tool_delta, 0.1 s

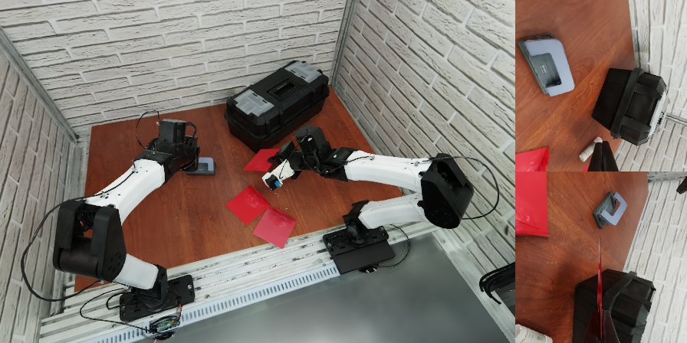R 44 718 581, -70 55 45, -46 -84 30, 2. L -197 688 602, 15 64 75, 13 -77 63, 0. Camera 877, 0 80 60, 100 0 0

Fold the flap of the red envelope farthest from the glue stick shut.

R512515559486504496498 L505536487482502498501
